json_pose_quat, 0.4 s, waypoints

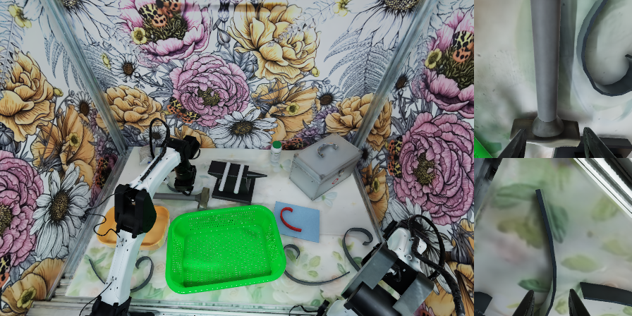R 160 -479 56, 1 0 -100, -60 80 0, 31. L 460 156 77, 3 -1 -100, 100 -3 3, 53. Camera -117 -58 877, 68 2 -73, 2 -100 -1
{"right": {"position": [0.160, -0.479, 0.056], "rotation": [0.002, -0.316, 0.949, -0.001], "gripper": 0.031}, "left": {"position": [0.460, 0.156, 0.077], "rotation": [0.015, 0.718, 0.696, 0.008], "gripper": 0.053}}

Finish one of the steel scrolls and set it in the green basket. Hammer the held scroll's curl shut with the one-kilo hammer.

{"right": {"position": [0.164, -0.478, 0.019], "rotation": [0.007, -0.313, 0.950, -0.006], "gripper": 0.030}, "left": {"position": [0.461, 0.157, 0.024], "rotation": [0.005, 0.721, 0.693, 0.004], "gripper": 0.052}}
